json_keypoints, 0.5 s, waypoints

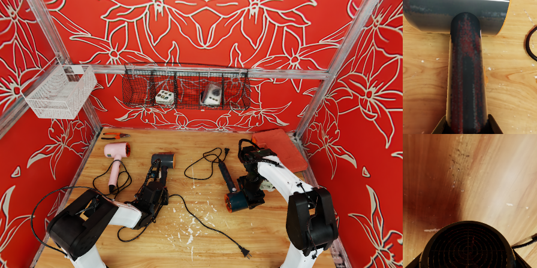R 298 -209 90, -11 4 -99, -96 -28 10, 73. L 364 158 21, 79 -9 -61, -3 -99 10, 34. Camera -81 -18 876, 68 0 -73, 3 -100 2
{"right": {"points": [311.5, -213.3, 209.1, 342.8, -195.7, 85.5, 253.6, -221.6, 94.5]}, "left": {"points": [269.5, 168.7, 94.1, 363.0, 131.3, 23.3, 364.6, 185.0, 17.8]}}

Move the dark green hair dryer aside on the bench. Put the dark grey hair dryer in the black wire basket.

{"right": {"points": [270.5, -264.5, 241.5, 278.9, -244.0, 120.7, 251.7, -288.5, 122.5]}, "left": {"points": [268.6, 161.1, 157.9, 360.3, 136.3, 83.9, 360.9, 156.0, 80.8]}}
